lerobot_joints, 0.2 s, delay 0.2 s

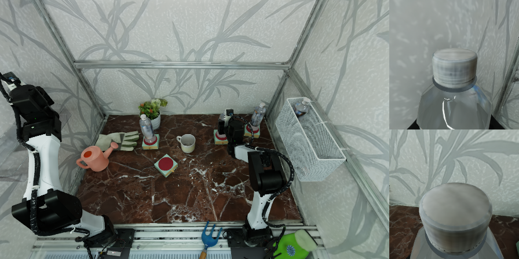R joints 8 110 62 38 0 -1, 549 -229 175, 97 14 -19, 15 -99 1, 53. L joints 24 87 96 -7 -29 1, 389 562 484, 62 79 0, 79 -62 0, 53. Camera -114 -55 896, 63 -1 -77, 0 -100 1
{"right_j1.pos": 7.5, "right_j2.pos": 110.3, "right_j3.pos": 61.6, "right_j4.pos": 38.2, "right_j5.pos": -0.4, "right_j6.pos": -0.5, "right_grip.pos": 55, "left_j1.pos": 24.4, "left_j2.pos": 87.1, "left_j3.pos": 95.8, "left_j4.pos": -7.3, "left_j5.pos": -29.5, "left_j6.pos": 0.6, "left_grip.pos": 56}

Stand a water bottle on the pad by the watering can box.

{"right_j1.pos": 7.5, "right_j2.pos": 110.4, "right_j3.pos": 61.5, "right_j4.pos": 37.3, "right_j5.pos": -0.4, "right_j6.pos": -0.4, "right_grip.pos": 97, "left_j1.pos": 24.5, "left_j2.pos": 87.3, "left_j3.pos": 96.3, "left_j4.pos": -8.4, "left_j5.pos": -29.2, "left_j6.pos": 0.3, "left_grip.pos": 89}
